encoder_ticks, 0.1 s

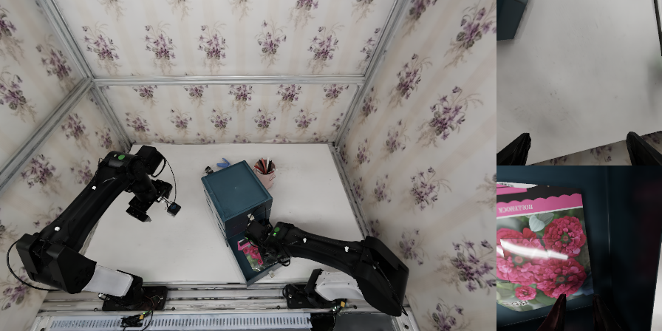R joints 54 73 38 -53 11 35, 130 -170 42, 19 -8 -98, 32 -94 14, 24. L joints -16 85 84 -87 0 101, 239 233 202, 5 -1 -100, -89 45 -5, 88. Camera -140 -69 866, 65 -1 -76, -1 -100 0
2666,2876,2477,1442,2174,2450,24,1864,3011,3009,1057,2052,3202,88

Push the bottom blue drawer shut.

2686,2825,2542,1337,2171,2459,24,1864,3011,3009,1057,2052,3202,88
